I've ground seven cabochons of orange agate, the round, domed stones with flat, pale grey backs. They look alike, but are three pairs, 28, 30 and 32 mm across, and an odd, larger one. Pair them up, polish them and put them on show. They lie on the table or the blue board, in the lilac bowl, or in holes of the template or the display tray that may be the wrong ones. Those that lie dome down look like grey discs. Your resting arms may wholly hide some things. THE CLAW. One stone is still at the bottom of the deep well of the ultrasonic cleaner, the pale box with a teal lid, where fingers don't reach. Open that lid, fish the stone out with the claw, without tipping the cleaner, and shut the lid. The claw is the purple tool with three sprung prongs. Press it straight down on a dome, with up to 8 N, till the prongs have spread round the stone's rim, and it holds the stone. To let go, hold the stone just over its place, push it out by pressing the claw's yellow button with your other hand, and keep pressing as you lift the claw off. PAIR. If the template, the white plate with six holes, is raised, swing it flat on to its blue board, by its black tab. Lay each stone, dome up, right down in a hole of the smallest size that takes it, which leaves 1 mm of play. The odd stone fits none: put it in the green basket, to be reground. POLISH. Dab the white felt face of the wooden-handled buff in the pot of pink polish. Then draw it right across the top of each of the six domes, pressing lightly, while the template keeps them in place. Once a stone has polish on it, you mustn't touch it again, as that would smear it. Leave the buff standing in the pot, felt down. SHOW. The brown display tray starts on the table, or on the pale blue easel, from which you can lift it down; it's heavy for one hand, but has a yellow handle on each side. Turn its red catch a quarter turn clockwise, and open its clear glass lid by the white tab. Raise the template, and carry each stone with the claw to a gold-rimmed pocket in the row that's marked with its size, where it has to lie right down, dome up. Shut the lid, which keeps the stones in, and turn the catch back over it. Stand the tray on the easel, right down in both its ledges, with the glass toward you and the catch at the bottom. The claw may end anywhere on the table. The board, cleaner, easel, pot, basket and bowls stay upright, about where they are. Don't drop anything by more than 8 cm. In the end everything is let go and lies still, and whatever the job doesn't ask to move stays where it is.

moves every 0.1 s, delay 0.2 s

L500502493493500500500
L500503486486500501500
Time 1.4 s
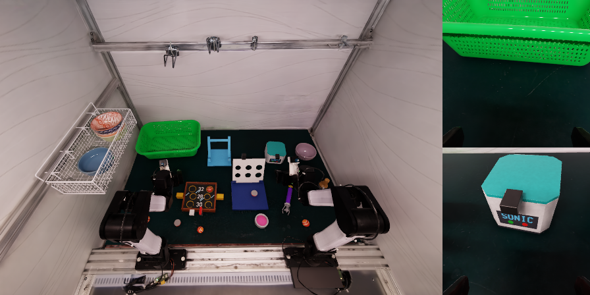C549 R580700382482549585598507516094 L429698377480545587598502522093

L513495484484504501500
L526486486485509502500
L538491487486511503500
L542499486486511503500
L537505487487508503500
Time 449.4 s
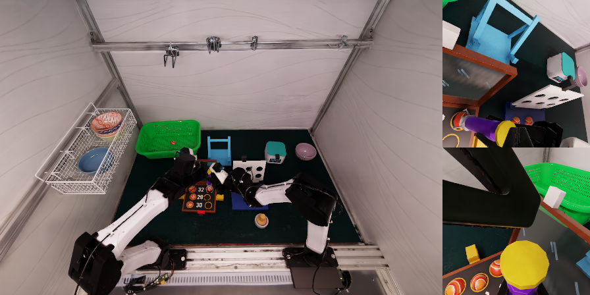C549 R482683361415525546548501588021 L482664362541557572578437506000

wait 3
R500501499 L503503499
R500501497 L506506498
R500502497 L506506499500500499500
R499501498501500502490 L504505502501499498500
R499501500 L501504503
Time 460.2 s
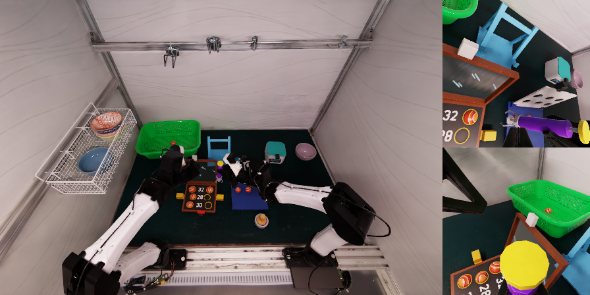C549 R497664360414522545546500589021 L474657359540556572577437506000

R541519487496494495490 L499498501
R541520488497494495490 L499498502
R534523487496494496490
R532527490497495496490
R531531492498496497490
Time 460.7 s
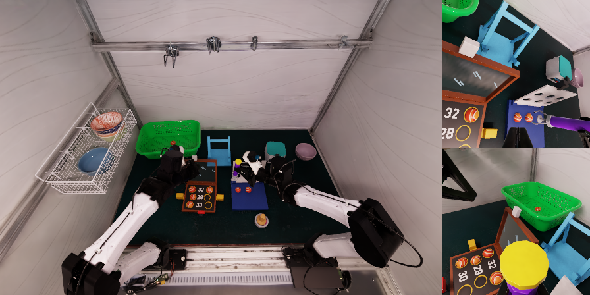C549 R515660359413519546547498588021 L474657359540557572578437506000

R522531491497496497490
R517531494498497497490
R512529495499497498490
R510528495498498498490
R509532497496498497490
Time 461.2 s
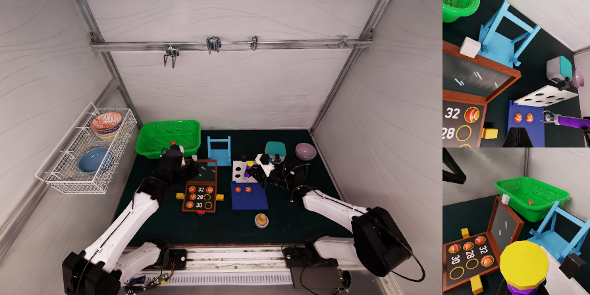C549 R527664359414519547547496588021 L473657359540557572578437507000

R505532497495498497490
R504535497494498497490
R503535495493498497490
R502531495493498497490
R502529494493498496490
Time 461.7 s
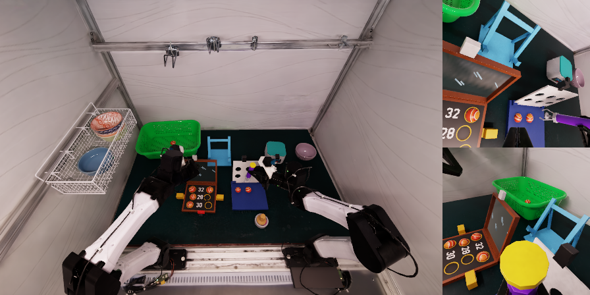C549 R530668361415518549549495587021 L473657359540557572578437507000

R502530494492498496490
R503534494491498496490
R503535494490498496490
R502533493491498496490
R501529492492498496490
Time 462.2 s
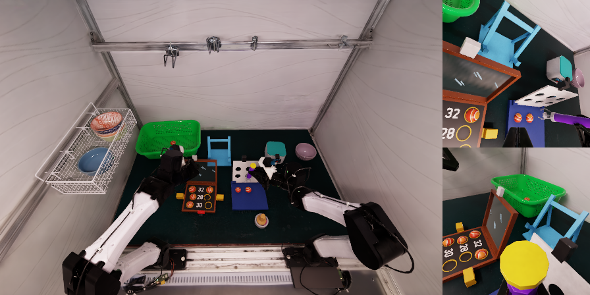C549 R531670361415520549550496587021 L473657359540557572578437507000

R500527492493498497490
R500527492492498497490
R501526492492498497490
R500522494493498497490
R500514495496498498490
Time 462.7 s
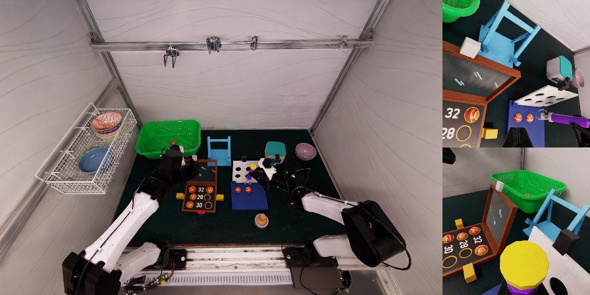C549 R531674361415522548549498587021 L473657359540557572578437507000

R500508497497499499490
R500505497
R500502499
hold
hold
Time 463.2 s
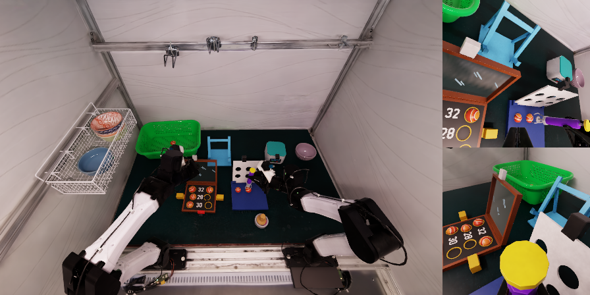C549 R531677359415525546548501588021 L473657359540557572578437507000

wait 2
R502505501
R505510502
R505510502
R503507503
R500502503504499501490
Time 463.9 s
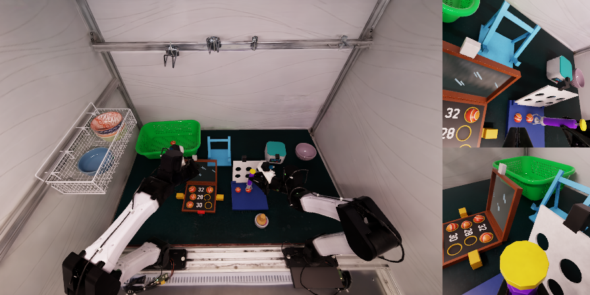C549 R532681359415527546548503587021 L473657359540557572578437507000

R499502502504499500490
R500503501
R501505500
R501505500
R501507500500501500490
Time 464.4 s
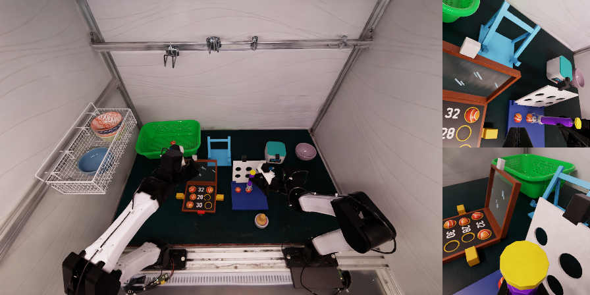C549 R532683360415526546548502588021 L473657359540557572578437507000

R501509500
R501509500
R502508500
R502507500
R502507500
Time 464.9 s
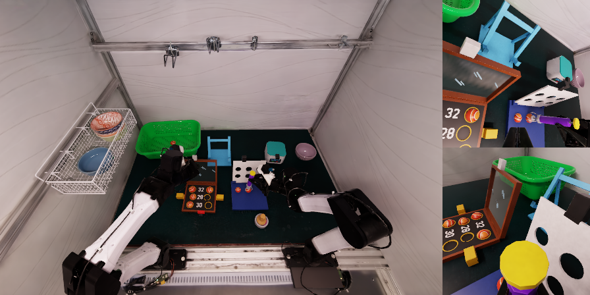C549 R532683360415525546547500588021 L473657359540557572578437507000

R502507500
R502507500498501499490
R502507500498501499490
R502507500497501498490
R502506500497501498490
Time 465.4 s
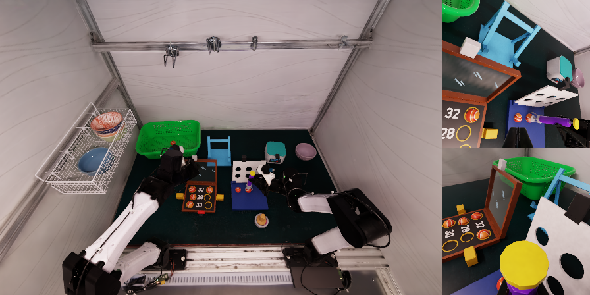C549 R532684360414524546547500588021 L473657359540557572578437507000

R502505500497501499490
R501505500
hold
hold
R498491502503500501490
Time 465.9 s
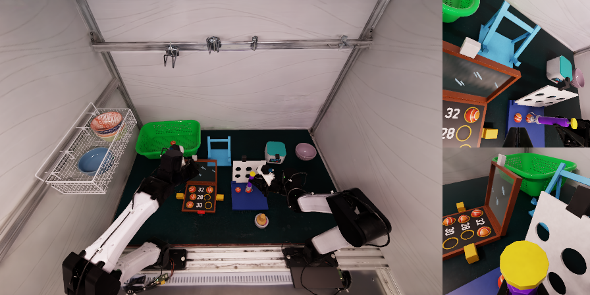C549 R532685360415526545547501588021 L473657359540557572578437507000

R496482503506499502490
R495480503506499502490
R495478504505499502490
R498471505504500501490
R499465505504500501490
R500459503504500501490
R499456503505500502490
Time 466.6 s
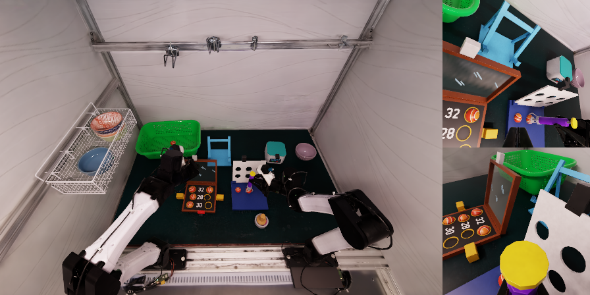C549 R533684359416529545548504588021 L473657359540557572578437507000

R498464503505499502490
R498472503506499502490
R497478504506499502490
R497476505508499503490
R497473506509499504490
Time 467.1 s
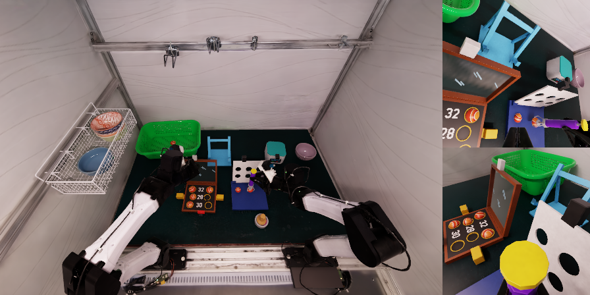C549 R533679359416531545549506587021 L473657359540557572578437507000

R496472506510499504490
R496473506510499504490
R497477504509499503490
R497485502506499502490
R498494500
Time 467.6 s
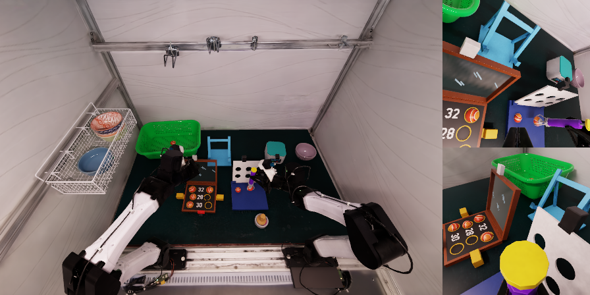C549 R533675360416527546549502587021 L473657359540557572578437507000

hold
hold
R500502499
R500502499
R500502499
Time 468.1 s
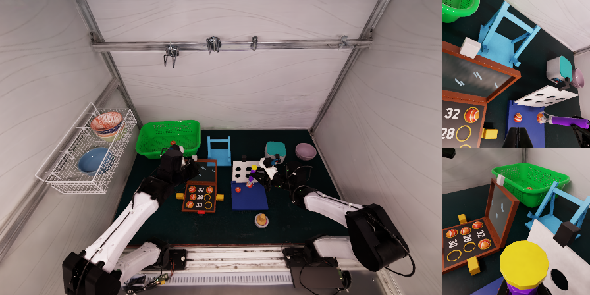C549 R532673360415525547548500587021 L473657359540557572578437507000

R499502499
R500502499
R500502499
R500502500
R500502500
R489497500498505500490
R477491500497510499490
R467487496498510500490
R465484496500510501490
R476487500500510502490
R475491500500510502490
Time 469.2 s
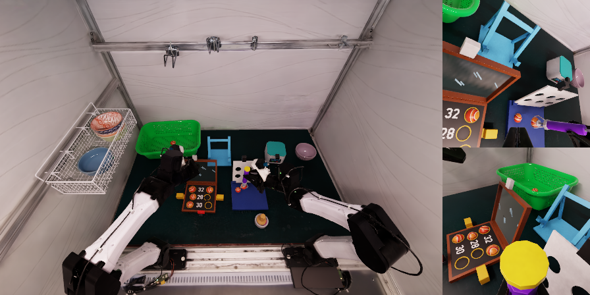C549 R523671357416526547548500587021 L473657359540557572578437507000

R472493499500509502490
R472495498501507502490
R470496497501507502490
R469496497501507503490
R470494497501506503490
